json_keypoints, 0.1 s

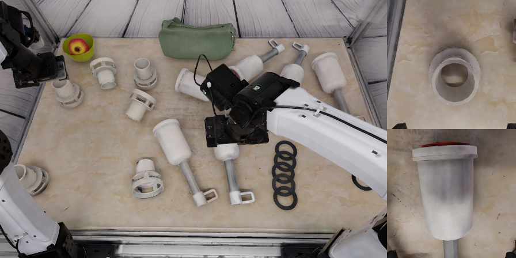R 279 -85 134, 22 2 -97, 9 -100 0, 86. L 459 426 136, 33 8 -94, 26 -97 1, 76. Camera 5 1 695, 47 2 -88, 1 -100 -1
{"right": {"points": [252.4, -87.2, 250.8, 274.1, -32.2, 133.8, 283.8, -137.4, 133.8]}, "left": {"points": [419.2, 416.5, 249.2, 471.5, 379.2, 137.0, 446.7, 472.1, 135.8]}}

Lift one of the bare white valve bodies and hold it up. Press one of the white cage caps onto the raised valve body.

{"right": {"points": [253.5, -79.7, 216.2, 277.6, -20.7, 101.6, 292.0, -125.3, 99.5]}, "left": {"points": [438.4, 421.9, 217.6, 491.8, 385.3, 105.8, 466.5, 477.8, 104.5]}}
